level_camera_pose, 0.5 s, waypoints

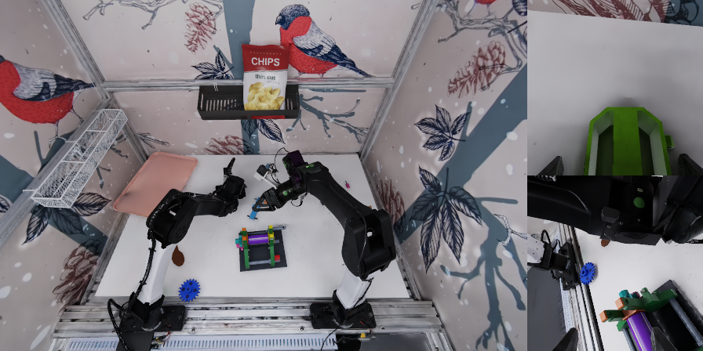R -22 659 419, -82 55 -14, 31 64 70, 47. L -162 853 653, -15 51 84, 99 0 17, 80. Camera 881, -1 77 64, 100 1 0
R495665355418555486531564570047 L459713413485551584599500517080

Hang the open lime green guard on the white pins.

L460714413487552584599500515068
